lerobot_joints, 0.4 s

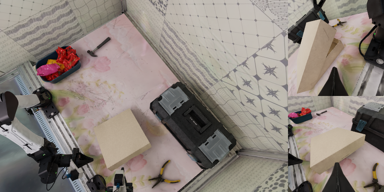R joints -38 55 42 -79 -56 -93, 177 -263 171, 50 67 -55, 80 -61 -2, 0. L joints -100 109 54 12 -53 -6, 60 -132 78, 71 -56 -43, -71 -54 -45, 0. Camera 329 -209 938, 16 21 -96, 80 -60 1
{"right_j1.pos": -38.0, "right_j2.pos": 55.1, "right_j3.pos": 41.7, "right_j4.pos": -79.4, "right_j5.pos": -56.3, "right_j6.pos": -92.7, "right_grip.pos": 0, "left_j1.pos": -100.3, "left_j2.pos": 108.9, "left_j3.pos": 53.7, "left_j4.pos": 11.6, "left_j5.pos": -53.5, "left_j6.pos": -6.4, "left_grip.pos": 0}

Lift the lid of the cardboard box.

{"right_j1.pos": -38.0, "right_j2.pos": 56.5, "right_j3.pos": 42.0, "right_j4.pos": -78.7, "right_j5.pos": -57.6, "right_j6.pos": -94.8, "right_grip.pos": 0, "left_j1.pos": -95.1, "left_j2.pos": 120.1, "left_j3.pos": 64.6, "left_j4.pos": 22.3, "left_j5.pos": -57.4, "left_j6.pos": 13.1, "left_grip.pos": 0}
